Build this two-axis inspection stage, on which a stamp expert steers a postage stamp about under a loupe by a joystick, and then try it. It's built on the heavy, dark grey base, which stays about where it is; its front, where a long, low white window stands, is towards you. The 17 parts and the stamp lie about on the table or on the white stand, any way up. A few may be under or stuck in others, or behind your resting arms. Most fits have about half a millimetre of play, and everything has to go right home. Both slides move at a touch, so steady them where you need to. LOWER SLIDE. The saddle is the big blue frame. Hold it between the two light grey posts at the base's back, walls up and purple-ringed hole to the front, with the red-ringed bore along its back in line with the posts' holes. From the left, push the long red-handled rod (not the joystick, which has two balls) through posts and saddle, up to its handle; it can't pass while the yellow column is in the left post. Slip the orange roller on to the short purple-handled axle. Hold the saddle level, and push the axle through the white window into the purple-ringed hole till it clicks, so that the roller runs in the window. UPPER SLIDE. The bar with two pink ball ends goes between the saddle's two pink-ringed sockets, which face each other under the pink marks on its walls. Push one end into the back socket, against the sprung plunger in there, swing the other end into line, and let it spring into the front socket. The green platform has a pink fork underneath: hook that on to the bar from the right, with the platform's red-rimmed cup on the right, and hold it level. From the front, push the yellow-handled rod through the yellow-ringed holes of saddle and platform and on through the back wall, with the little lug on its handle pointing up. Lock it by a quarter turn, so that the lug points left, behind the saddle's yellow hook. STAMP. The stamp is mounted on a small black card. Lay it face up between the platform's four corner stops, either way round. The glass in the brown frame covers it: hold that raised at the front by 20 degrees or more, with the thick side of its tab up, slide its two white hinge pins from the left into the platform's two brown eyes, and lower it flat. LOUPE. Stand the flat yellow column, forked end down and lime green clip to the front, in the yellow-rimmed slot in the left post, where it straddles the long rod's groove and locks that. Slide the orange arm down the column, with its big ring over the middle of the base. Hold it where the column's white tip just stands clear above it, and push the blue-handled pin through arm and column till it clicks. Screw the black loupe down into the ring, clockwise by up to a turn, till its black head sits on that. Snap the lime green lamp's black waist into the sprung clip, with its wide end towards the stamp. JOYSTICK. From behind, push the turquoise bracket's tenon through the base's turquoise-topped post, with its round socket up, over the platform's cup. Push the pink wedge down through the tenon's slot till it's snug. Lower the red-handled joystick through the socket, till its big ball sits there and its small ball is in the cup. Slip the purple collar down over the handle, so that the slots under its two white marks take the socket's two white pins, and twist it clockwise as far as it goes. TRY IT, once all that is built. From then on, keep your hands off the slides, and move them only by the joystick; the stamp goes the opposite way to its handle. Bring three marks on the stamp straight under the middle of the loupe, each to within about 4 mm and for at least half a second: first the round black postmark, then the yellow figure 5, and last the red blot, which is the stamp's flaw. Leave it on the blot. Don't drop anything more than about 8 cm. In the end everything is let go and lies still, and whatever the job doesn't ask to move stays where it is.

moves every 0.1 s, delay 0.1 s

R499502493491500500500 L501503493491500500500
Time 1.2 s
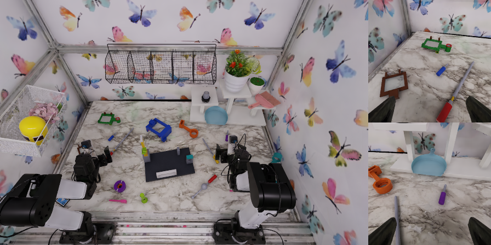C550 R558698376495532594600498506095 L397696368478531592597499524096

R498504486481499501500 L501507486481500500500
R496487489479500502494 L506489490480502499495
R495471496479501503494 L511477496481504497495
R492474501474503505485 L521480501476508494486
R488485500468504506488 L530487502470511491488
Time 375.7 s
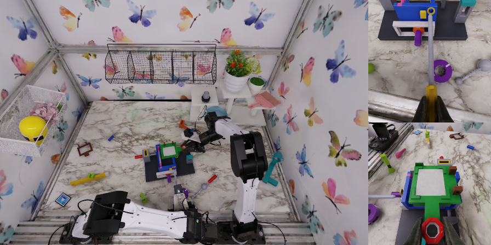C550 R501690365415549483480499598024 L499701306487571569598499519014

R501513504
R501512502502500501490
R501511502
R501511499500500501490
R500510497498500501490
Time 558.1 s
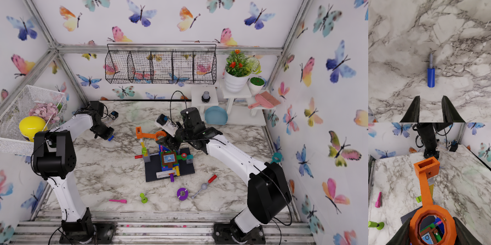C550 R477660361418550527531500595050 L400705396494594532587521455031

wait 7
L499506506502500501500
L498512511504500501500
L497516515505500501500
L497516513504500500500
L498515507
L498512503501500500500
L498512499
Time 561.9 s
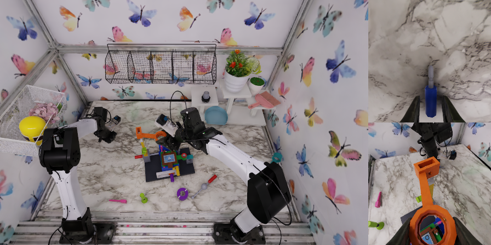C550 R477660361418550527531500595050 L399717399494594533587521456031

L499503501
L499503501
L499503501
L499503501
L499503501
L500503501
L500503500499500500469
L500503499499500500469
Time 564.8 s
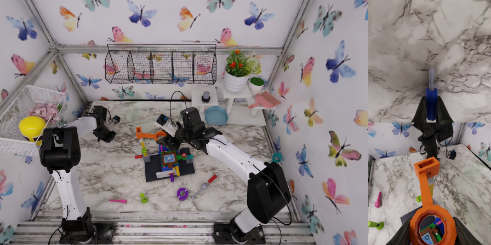C550 R477660361418550527531500595050 L398717397494596527587519455013

L501475509507501500490
L501476508507501501490
L501479506506500501490
L501485505504500501490
L501494503
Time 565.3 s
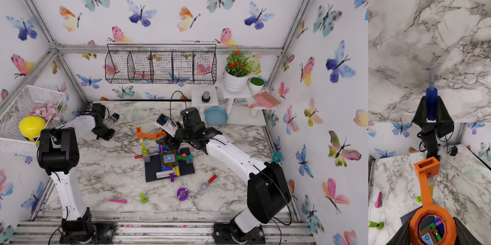C550 R477660361418550527531500595050 L398712398494595531587520455013

L501501501
L501503499
L501503499
L501503499
L500503499
L500503499
L500503499
L500503499
L500503499
L500503499
L500503499
L500503499
L500503499
L500503499
L500503499
R500497500 L514492483492510497490
R500495500 L528480467484520495490
R500500500 L540459458483528493490
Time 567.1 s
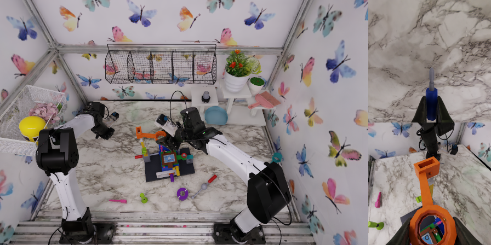C550 R477660361418550527531500595050 L398710399493595532587521455013

R501508499 L550440456485533491490
R501511498 L554430451489536489490
R501511498 L554426448491537488490
R501511498 L550432443491535488490
R502512498 L547438441491534488490
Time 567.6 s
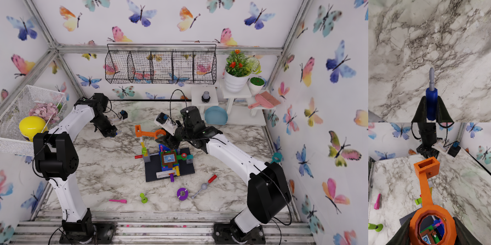C550 R476658362417549528531498595050 L415690385510598515562506422013

R502512498 L540450446493530489490
R501510498 L533457452495526490490
R500505498 L529467459498523491490
L527474464501522491490
L526485472503517492490
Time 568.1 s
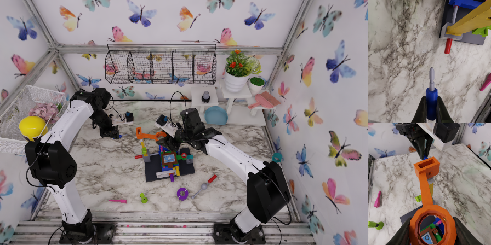C550 R477661361418551527531500595050 L427674371521598504532497405013

L524496477503512493490
L520508480499507495490
L518515484497504496490
L513510489497502497490
R500497500 L509503491499501497490
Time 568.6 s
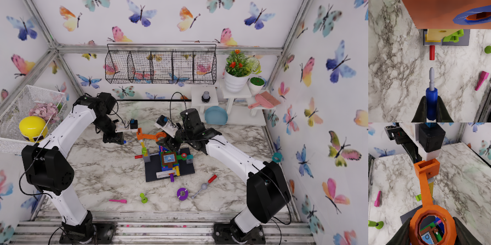C550 R477662361419552527532500595050 L433676364525597501520496402013

R499493501 L506498493
R498493501 L505498492
R498493501 L505497492
R498493501 L505498491
R498494501 L504497492
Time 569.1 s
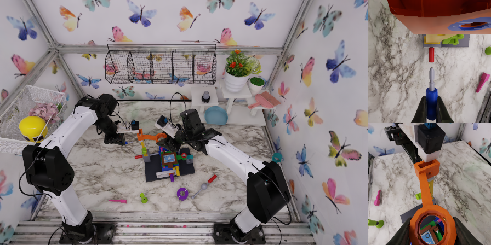C550 R477663361419552527532501595050 L434677364526597501520496402013

R499494501 L503497494
R499495500 L502498497
R499496500 L501499497
R499497499 L501500498
R500497500 L500500498
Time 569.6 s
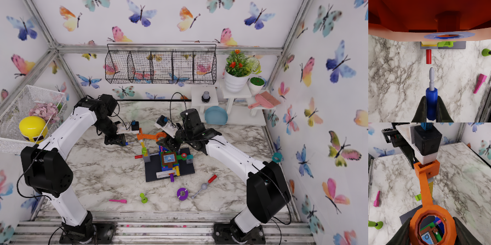C550 R477662361419551527532500595050 L435676363527596501520495402013

R500497500
R500497500
R499497499
R500498499
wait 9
R500501500
R501504500501501500490
R501507500
R502510500502501501490
R502510500
R502509500
R502507499
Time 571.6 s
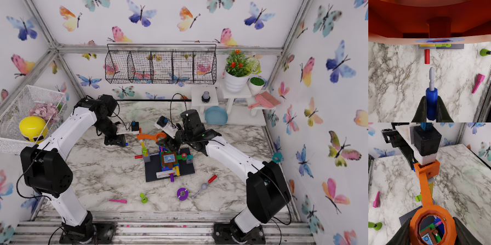C550 R477663362418550528531499595050 L435676362528596500520494402013

R502507499
R502507499
R502507499
R503506499
R503505499
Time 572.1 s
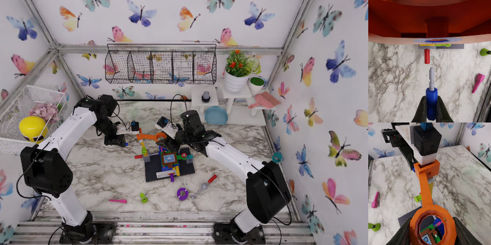C550 R477663362417549528531498595050 L435676362527596500520494402013

R502505499
R501505499
R501504499
R502504500
R502504500
R502504500
R501504499
R501504499
R501504499
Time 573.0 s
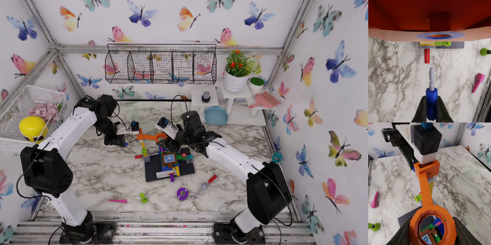C550 R477663361417548529532498595050 L435676362527596500520494402013

R501503500
R501503499
R501502499
hold
hold
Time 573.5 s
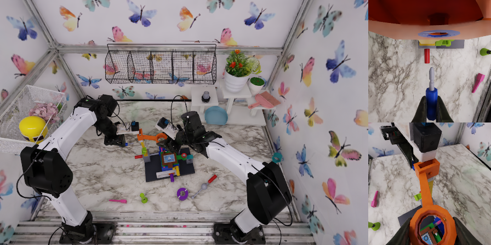C550 R477664361418549529532498595050 L435676362527596500520494402013

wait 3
R499501500
R499503500
R500504500499501500490
R500504501
R499505502
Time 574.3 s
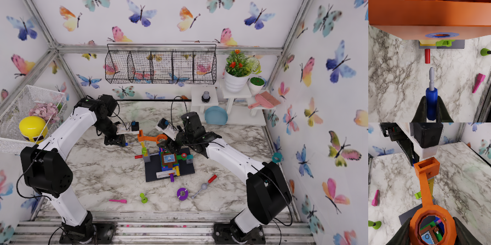C550 R477665361418550528532499595050 L435676362527596500520495402013

R499506502
R498505503
R498506503
R498507503
R498508503
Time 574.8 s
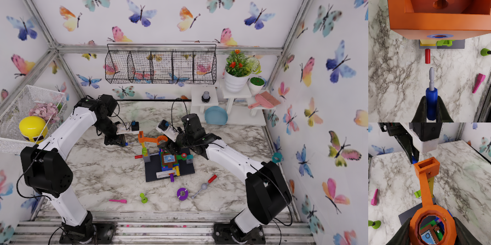C550 R478667361418550529533500594050 L435676362527596500520495402013

R498509503
R498510503
R498511503
R498512503
R498514503
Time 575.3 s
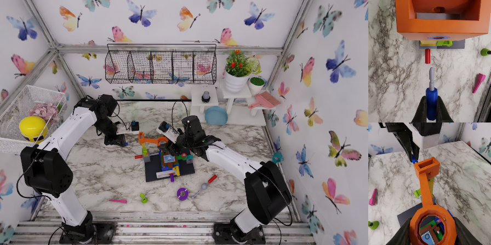C550 R478669361418549529533499594050 L435676362527596500520495402013

R498514503
R498516504
R498517504
R498518503
R498520503
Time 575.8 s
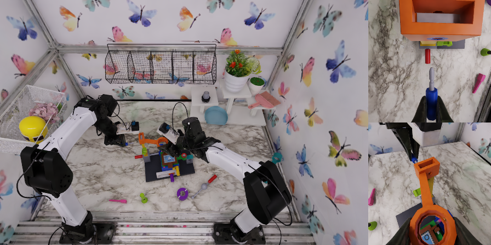C550 R478671360418548530533498594050 L435676362527596500520495402013

R498520503
R498520503
R498520503
R498519503498500498490
R499519503498500497490
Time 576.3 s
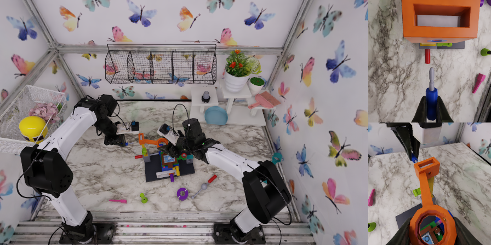C550 R477672360417547530533498594050 L435676362527596500520495402013

R499519503498500497490
R499519503498500497490
R500518503498500497490
R500500500500500500490
hold
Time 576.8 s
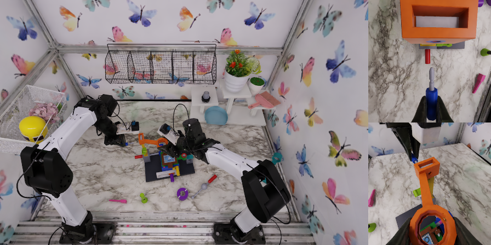C550 R477672361416546529532499595050 L435676362527596500520495402013

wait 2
R500496501499501498490
R500492502498501496490
R500492501498501496490
R499493501499500497490
R499494501
R499494501
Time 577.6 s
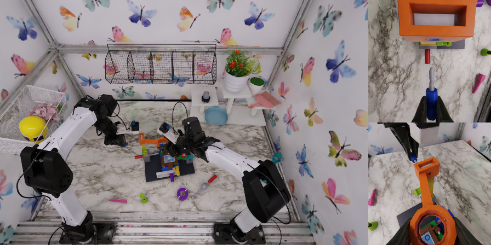C550 R478671361418549529533500594050 L435676362527596500520495402013

R499494501
R499494501
R499495502
R499496502
R499496502
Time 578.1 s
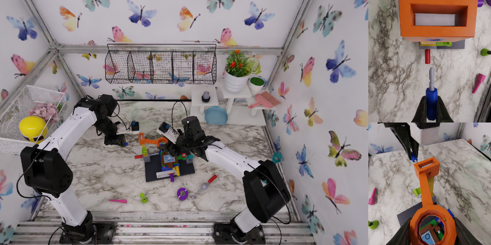C550 R478671361418550528533500594050 L435676362527596500520495402013

R499496501
R499496501
R499497501
R499497501
R499497501
R499497501
R499497501
R499497501
R499497501
R499498501
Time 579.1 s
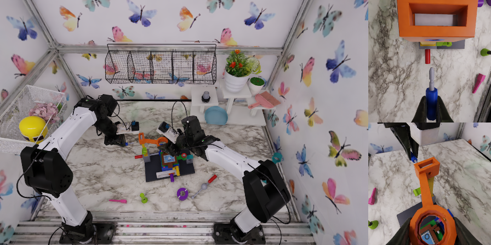C550 R478670361418550529533500594050 L435676362527596500520495402013

R499498500
hold
hold
hold
R501500501
R502500502500500501490
R501500501
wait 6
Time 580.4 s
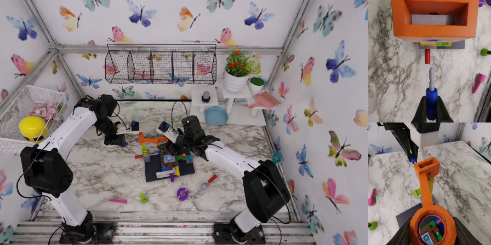C550 R477670361418549529533499594050 L435676362527596500520495402013

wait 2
R501502500
R501502500
R501504500
R501505500
R501506500
R501508500
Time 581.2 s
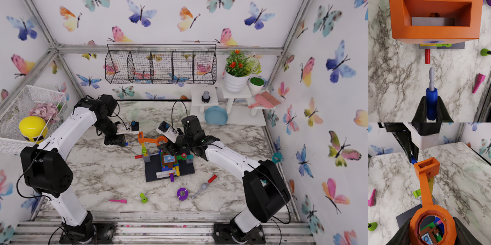C550 R477670361417548529532498595050 L435676362527596500520495402013

R501510500
R501513500
R502513501
R502516501
R502518501498501498490
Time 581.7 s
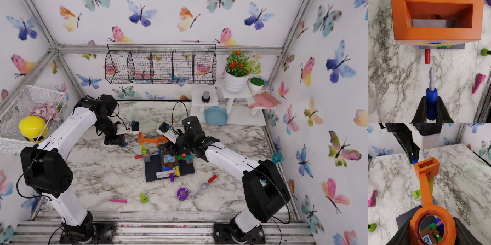C550 R477670361416547529532498595050 L435676362527596500520495402013

R502519501498501497490
R501521501498501497490
R501524501498501496490
R501524501498501496490
R500500500500500500490
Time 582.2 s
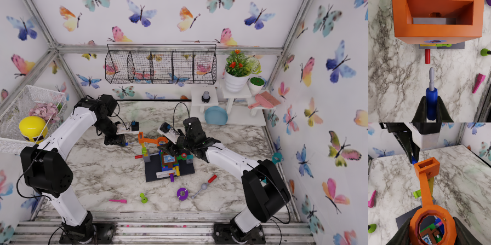C550 R477670361415545529532499595050 L435676362527596500520495402013

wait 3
R501504497497500497490
R502506493493500494490
R501498496495501494490
R500491500498501495490
R500493500499501496490
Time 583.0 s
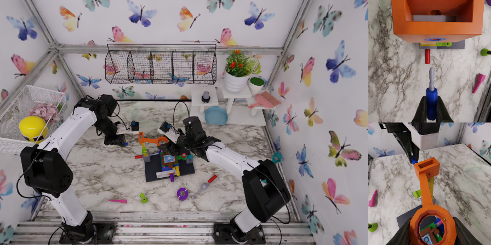C550 R477670361416546528532500595050 L435676362527596500520495402013

R499496499499501497490
R500498499
R500498499
hold
R500498499
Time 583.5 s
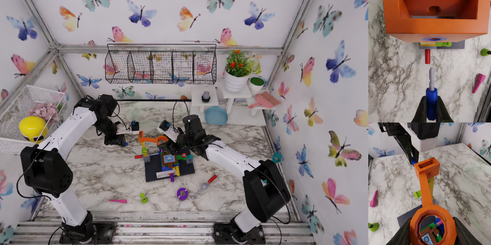C550 R477669361416547528532500595050 L435676362527596500520495402013

hold
hold
hold
hold
hold
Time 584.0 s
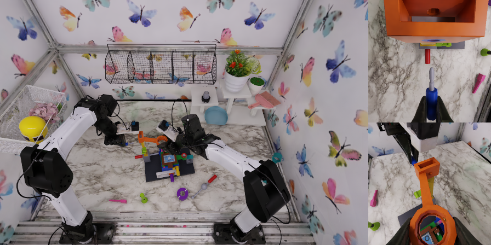C550 R477668361418549528533501595050 L435676362527596500520495402013

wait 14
R499500500
R499502500
R500503500
R500505500
R500506500
R500507500
R500510500
R500513500
R500514500
R500516500
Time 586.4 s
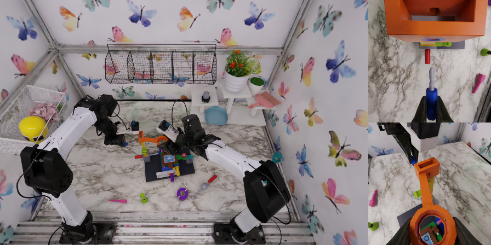C550 R477669361417549529533500595050 L435676362527596500520495402013

R500518501
R500518501
R501520501
R501523501
R501523501
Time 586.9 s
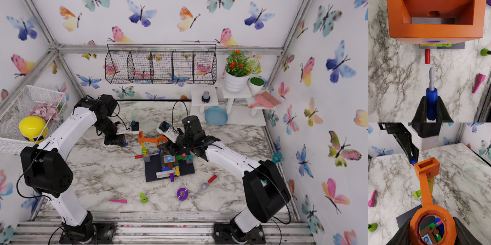C550 R477669361417547529532499595050 L435676362527596500520495402013

R501525501
R502527501498501498490
R502528501497501497490
R502527501497501497490
R500500500500500500490
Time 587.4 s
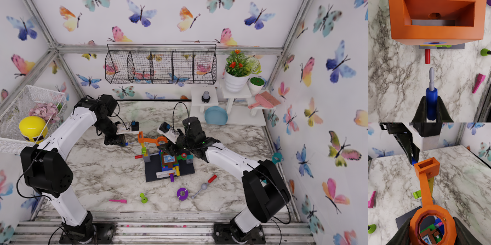C550 R477670361416545529532498595050 L435676362527596500520495402013

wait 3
R503504499497500497490
R505506496494501495490
R504499499496501496490
R502493502498501497490
R501493502
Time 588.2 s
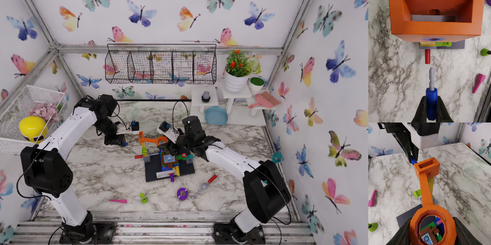C550 R477669361417548529533499594050 L435676362527596500520495402013

R501495502
R501498501
hold
R500499501
R500499501
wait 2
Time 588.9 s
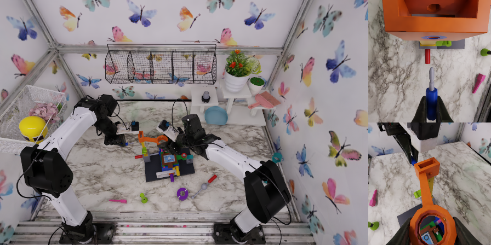C550 R478668361418549529533500595050 L435676362527596500520495402013

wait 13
R500501500
R500502500
R500503500
R500504501
R500506501
R500507501
R499510500
R499513500
R499514500
R500516501
R500519500
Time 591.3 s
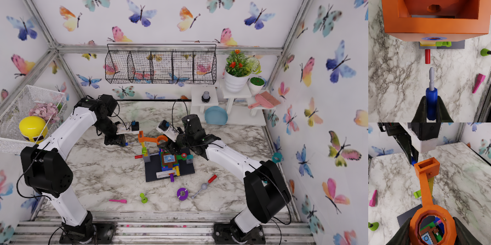C550 R477668361417548529532499595050 L435676362527596500520495402013

R500520500
R500522500
R501524500
R501525500497500499490
R501528500497500498490
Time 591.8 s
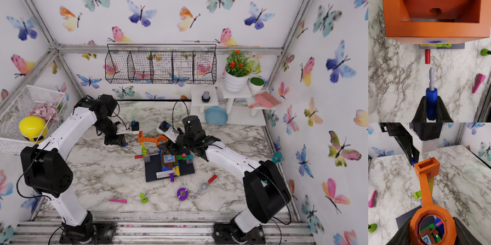C550 R477668361416546529532498595050 L435676362527596500520495402013

R501530499496500498490
R501531499496500497490
R501530499495500497490
R501530499495500496490
R501530499495500496490
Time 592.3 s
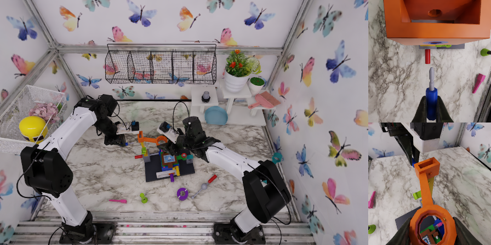C550 R477669361415545529532497595050 L435676362527596500520495402013

R501530499495500496490
R501530499495500496490
R501530499495500496490
R501530499495500496490
R501530499495500496490
R502528498494500495490
R503527496492500494490
R503522496492500494490
R503517496492500494490
R503513496492500495490
R502509496493500495490
R501502498496500497490
R500495500498500498490
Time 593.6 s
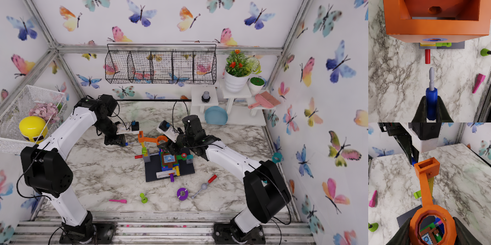C550 R477668361417548529532499595050 L435676362527596500520495402013

R500497500
hold
hold
R500502500
R500502500
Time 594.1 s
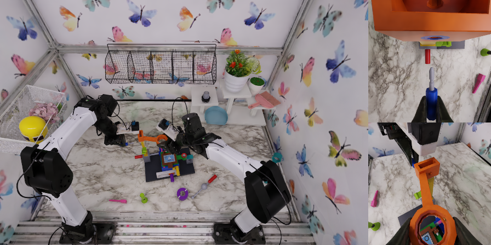C550 R477667361417549528532500595050 L435676362527596500520495402013

R500502500
R500502500
R500502500
R500502500
R500502500
R500502500
R500502500
R500502500
R500502500
R500502500
R500502500
R500502500
R500502500
R500502500
R500502500
hold
R500502500
R500502500
hold
hold
R500502500
R500502500
R500502500
R500502500
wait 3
R500502500
R500503500
R500504500
R500505501
R500508501
R501510500
R501510500
R501513500
R501514500
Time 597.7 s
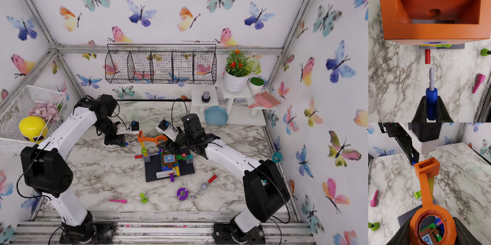C550 R477668361417548527531500595050 L435676362527596500520495402013

R501514500
R501516500
R502519500
R502519500
R500500500500500500490
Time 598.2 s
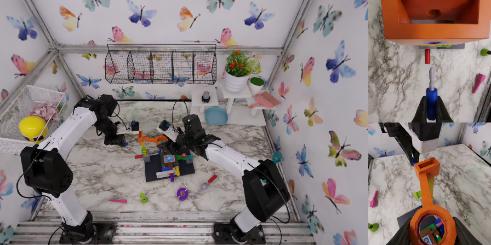C550 R477668362416547527531500595050 L435676362527596500520495402013

hold
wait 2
R501496499499501498490
R501492498498501497490
R501492498498501497490
R501493498
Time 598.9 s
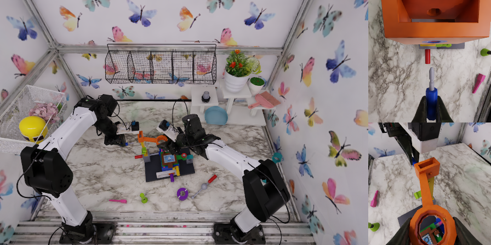C550 R477668361417548527531501595050 L435676362527596500520495402013

R501495499
R501495499
R501495499
R501495499
R501495499
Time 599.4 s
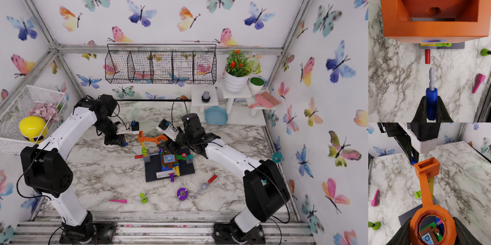C550 R477668361417549527532501595050 L435676362527596500520495402013

R500495499
R500495499
R500496499
R500496499
R500496499
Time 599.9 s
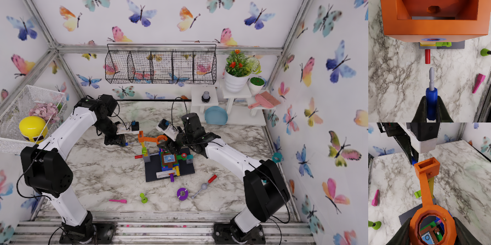C550 R477668361418550527532502595050 L435676362527596500520495402013

R500496499
R500496499
R500497499
R500497500
R500497500
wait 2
